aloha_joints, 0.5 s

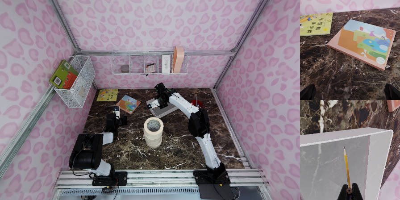R joints 32 138 128 -55 1 -85, 491 -8 83, 37 20 -91, 82 40 42, 6. L joints -2 89 27 35 -1 3, 398 292 74, 89 -1 -46, -4 -100 -6, 92. Camera -106 63 879, 63 0 -78, -1 -100 -1
[-0.026, 1.550, 0.466, 0.618, -0.023, 0.057, 1.00, 0.551, 2.405, 2.232, -0.956, 0.015, -1.490, 0.07]

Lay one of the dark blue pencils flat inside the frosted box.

[-0.026, 1.550, 0.466, 0.618, -0.023, 0.057, 1.00, 0.550, 2.451, 2.132, -0.869, -0.009, -1.584, 0.02]
